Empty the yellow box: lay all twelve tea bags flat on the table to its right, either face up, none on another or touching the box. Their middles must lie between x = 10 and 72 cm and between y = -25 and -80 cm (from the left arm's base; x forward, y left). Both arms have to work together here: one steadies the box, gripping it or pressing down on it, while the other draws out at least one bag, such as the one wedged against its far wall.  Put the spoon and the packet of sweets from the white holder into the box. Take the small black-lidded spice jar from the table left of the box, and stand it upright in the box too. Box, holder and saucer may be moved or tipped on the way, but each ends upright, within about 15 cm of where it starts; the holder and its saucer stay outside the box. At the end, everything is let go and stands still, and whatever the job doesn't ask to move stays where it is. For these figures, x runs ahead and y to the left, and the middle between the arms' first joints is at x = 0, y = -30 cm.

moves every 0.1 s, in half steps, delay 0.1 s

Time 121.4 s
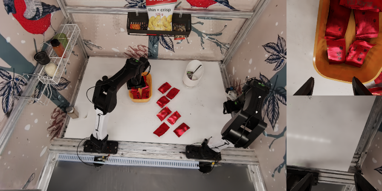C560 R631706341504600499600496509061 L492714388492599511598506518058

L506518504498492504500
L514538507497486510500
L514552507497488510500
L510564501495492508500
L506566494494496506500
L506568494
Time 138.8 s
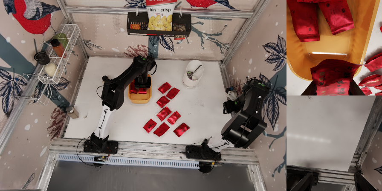C560 R631706341504600499600496509061 L503716388498600501600502495043

L500494502
L500494502
L500494502
L500494500
L500494500
L500494500
L500494500
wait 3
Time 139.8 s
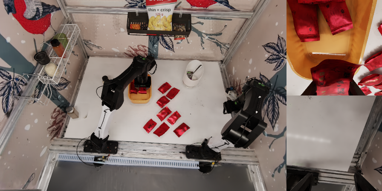C560 R631706341504600499600496509061 L503715388499600502600501495043

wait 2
L530504492504512498500
L559504484508524493500
L555504484508524495500
L565506482510530493500
L567506484510532493500
L559506488510530493500
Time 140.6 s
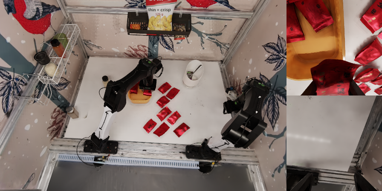C560 R631706341504600499600496509061 L514715384503600506598499480043

L567506488511532491500
L579508485513536491500
L571508489511532491500
L577510487513536491500
L584512490513538491500
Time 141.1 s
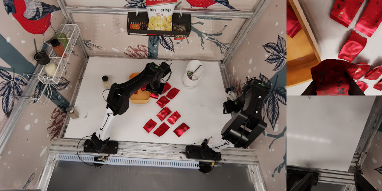C560 R631706341504600499600496509061 L526715379509599511592496460043

L574514495513532491500
L584520494513536491500
L588532490512538493500
L578534495510532495500
L584542494510534495500
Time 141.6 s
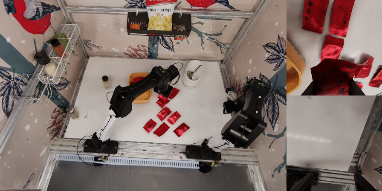C560 R631706341504600499600496509061 L539713375519597516582494443043

L586548492512536495500
L584550496512534495500
L580568499508530497500
L575584507504524500500
L571598511502522502500
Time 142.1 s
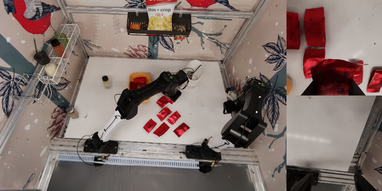C560 R631706341504600499600496509061 L554718372526595518568496427043

L549584511500516502500
L537590508498512504500
L531594508498508504500
L533598512498504502500
L527600508
